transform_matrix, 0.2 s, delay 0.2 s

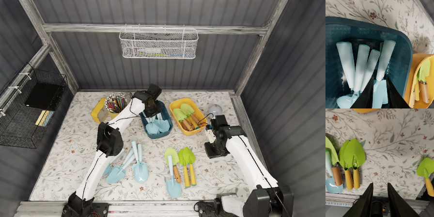R 224 -283 120, 13 1 -99, 16 -99 1, 33. L 510 -6 67, 33 -23 -92, 35 -87 34, 28. Camera -106 -40 893, 62 -1 -79, -1 -100 0
right matrix: 0.979 0.161 0.128 0.224 0.161 -0.987 0.007 -0.283 0.128 0.014 -0.992 0.120; gripper: 0.033
left matrix: 0.875 0.354 0.330 0.510 0.437 -0.871 -0.226 -0.006 0.207 0.342 -0.917 0.067; gripper: 0.028

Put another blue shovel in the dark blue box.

left matrix: 0.860 0.369 0.353 0.505 0.461 -0.858 -0.227 0.002 0.219 0.358 -0.908 0.093
